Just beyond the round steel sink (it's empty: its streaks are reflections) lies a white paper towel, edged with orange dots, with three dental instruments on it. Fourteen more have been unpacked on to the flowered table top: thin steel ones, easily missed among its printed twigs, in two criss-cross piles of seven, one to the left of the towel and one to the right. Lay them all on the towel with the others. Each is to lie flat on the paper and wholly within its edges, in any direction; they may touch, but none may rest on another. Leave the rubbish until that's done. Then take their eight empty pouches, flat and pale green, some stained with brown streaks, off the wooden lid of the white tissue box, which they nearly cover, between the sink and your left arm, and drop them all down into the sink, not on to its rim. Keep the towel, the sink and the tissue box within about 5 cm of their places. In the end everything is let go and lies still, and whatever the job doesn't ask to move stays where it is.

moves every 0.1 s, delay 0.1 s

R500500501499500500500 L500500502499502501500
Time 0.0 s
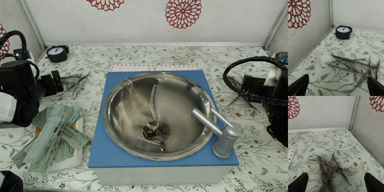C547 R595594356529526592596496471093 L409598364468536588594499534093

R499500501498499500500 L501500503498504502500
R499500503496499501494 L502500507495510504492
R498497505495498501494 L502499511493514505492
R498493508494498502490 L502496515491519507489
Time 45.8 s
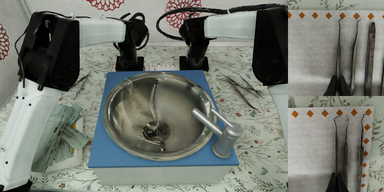C547 R546621387503598520599499489002 L485620390499596527600502497006

R496499500 L502499502
R499498501 L501498502
hold
hold
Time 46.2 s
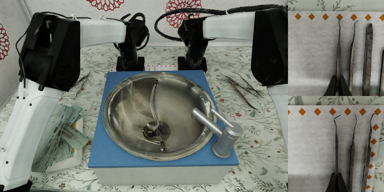C547 R545621387501598520600501492002 L486620390501596527600500496006

hold
hold
hold
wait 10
R501498501500501500514 L499500499500500501514
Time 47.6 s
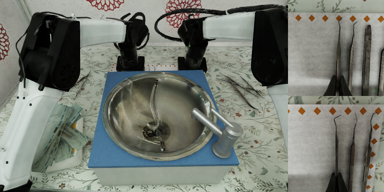C547 R545622387501598520600501492002 L486620390501596528600500496006

R501499501500501500509 L499500499500500501508
R500498501500500500506 L499500499500500501506
R500499501
R500499501
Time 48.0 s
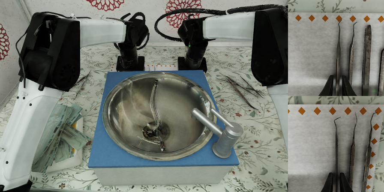C547 R545622387501598520600501492012 L486620390501596528600500496014

R500498501
R500498501
R500496501 L500493499
R500493501 L500486499
R500488501 L498471499
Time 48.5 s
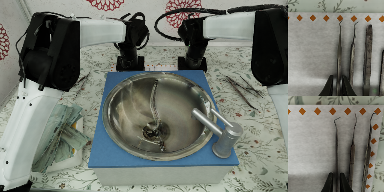C547 R545621387501598520600500492012 L486619390500596528600501496014

R501484500 L497459499500502500500
R501486500 L496466498
R502481499 L488469496499506500500
R502475498 L480473492498510500500
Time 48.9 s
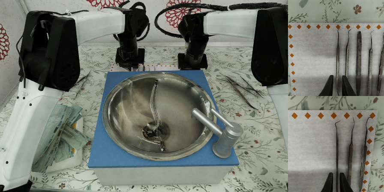C547 R544618388501598520600500492012 L486611391500596528600501494014

R504469499 L469472492499516499516
R507467499501499500500 L461469493501520498516
R513471497501498500500 L459472494502524497509
R519474496502497500500 L463477497503527496500
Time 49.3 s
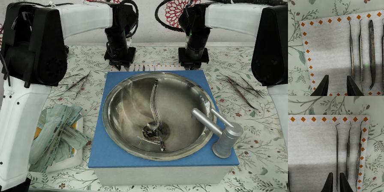C547 R544612388501598520600500492012 L475607389501597524598504481029

R528477497503496500523 L468482497503529495500
R534482496503494501523 L469485496503531495500
R537488495504492501513 L469485496503531495500
R538492497505491502500 L469484496504531495500
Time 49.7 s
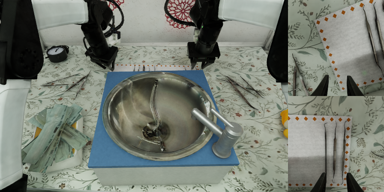C547 R553605386502598521600499494034 L462606388507597521591502458029

R536493497506490502500 L469484495504531496500
R535493498507489503500 L469485491503531496500
R534493497507489503500 L469486489503532496500
R533494496508489503500 L468486487502532495500
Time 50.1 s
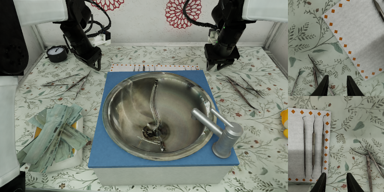C547 R567605382501597523600499500034 L449605389514597519577502436029

R532494494508489503500 L468486487502531495500
R531495492508488502500 L468485487502531495500
R530496490508489502500 L469486489502531495500
R529497489508489502500 L469492489501532495500
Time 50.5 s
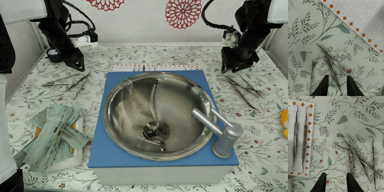C547 R579605378498596526600500507034 L435603387518597515557502418029

R524500488507490503500 L468500486498531495500
R519501489507491503500 L468506483496531495500
R512504491506492502500 L470507482496529494500
R506506494505493502500 L474505482497527494500
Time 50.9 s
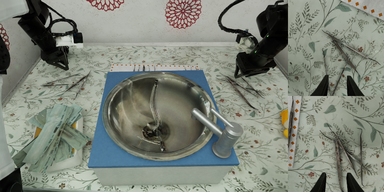C547 R588606372496596529599500513034 L422602387521597511533504406029

R502504498505494502500 L485503483497521493500
R500506500504496503500 L492506485497516493500
R499508500504497503500 L497509487497512493500
R499508501504498502500 L498511490498510493500
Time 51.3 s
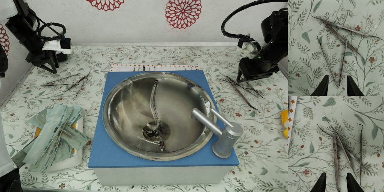C547 R589608370495595530599500517034 L413604385522597505514502401029

R499506501504498502500 L501509492498506494500
R499503502504498502500 L502508494498503494500
R499502503503498502500 L505509494498501494500
R499503502503499502500 L505512494498501494500
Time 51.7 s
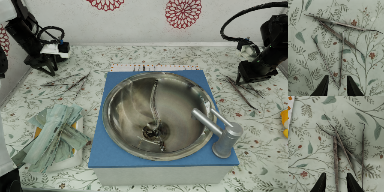C547 R590611370495595531598500517034 L412606384523597504507502400029

R499504501502499503500 L505514494498500494500
R499505500502499503500 L505513496499500494500
R498506500502499503500 L504511497499499494500
R498506499 L504508497499499494500
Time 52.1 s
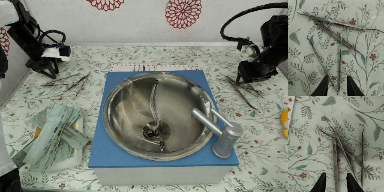C547 R590611370495595532598500517034 L412609383523597502505501400029

R498505499 L504505497499499494500
R498503500 L505505495498499494500
R498503500 L505505495498499494500
R498503500 L505505495498498494500
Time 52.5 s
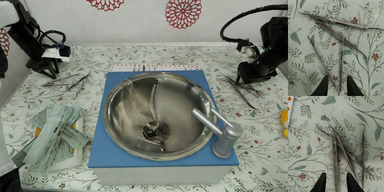C547 R590612370495594532598500517034 L412610384523597503505502400029

R498503500 L505505495498498494500
R499502499 L505504495498499495500
L504502497499499496500
L503501498
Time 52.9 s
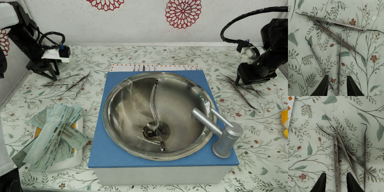C547 R589613370493594533598501518034 L412611383526596502506501400029

R499498501 L502501499
hold
hold
hold
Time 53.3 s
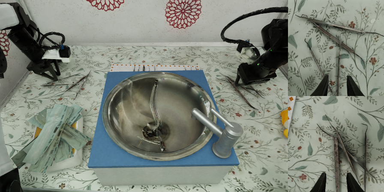C547 R589613370492594533598502518034 L413611383528596502506500400029

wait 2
R501503499500499499500 L501503499
R501508498 L503508499500501500500
R501514497500498498500 L504514498
R502518497 L504516500501502501500
R502517498500498498500 L504514503503502501500
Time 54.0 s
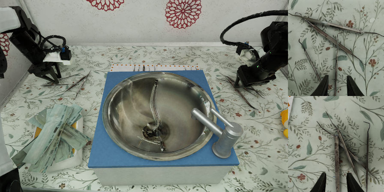C547 R589615369492594533598502520034 L413614381529596499506497400029

R503513501 L503508505504502501500
R502514501 L502506506504502501500
R502515501 L501504506504502501500
R502519499 L501505505503502501500
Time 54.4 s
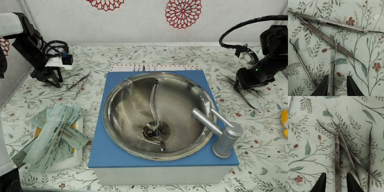C547 R589616369492593535598500521034 L413618381529596500506498400029

R502518499 L502505503502501501500
R502520498 L502507503
R502521498 L502509502
R502521497497500500500 L502507502
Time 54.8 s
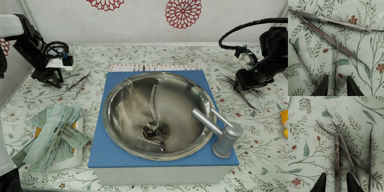C547 R589617370492593536598500521034 L413620381529596501506499400029

R502519497497500500500 L502505502
R502516498497500500500 L502503502
R502514498497500500500 L502503502
R502514497496501500500 L502503502
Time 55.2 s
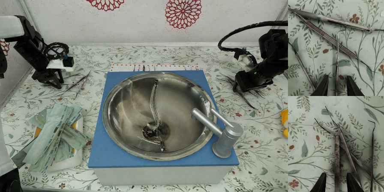C547 R589619370492593536598499522034 L413621382529596501506499400029

R502515497496501500500 L502502501
R501512497497501500500 L502502501
R501507499 L502502501
L502502501
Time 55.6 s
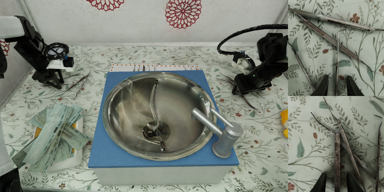C547 R589622369492594534598500522034 L413621382529596501506499400029

R501502499 L502502501
R501502499 L502502501
R501502498 L502502501
R501502498 L502502501
R501502498 L502502501
R501502498 L502502501
R501502498499500500466 L502502501501501501471
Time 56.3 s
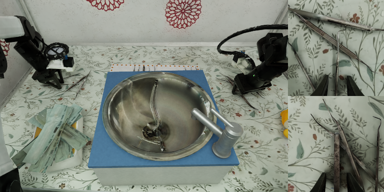C547 R589622369492594534598500522034 L413621382529596501506499400029

R501502498499500500466 L502502501501501501471
R501501498499500499486 L502502498500501501489
R501501498499500499493 L502498498
R501497498499500499493 L501491498
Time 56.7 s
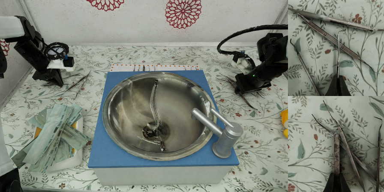C547 R589622369491593534598501522007 L413621382529596503506501400003

R501494498499500499493 L501484498
R501487498 L502469498
R501480499 L503455499499499501498
R501479499 L501456501
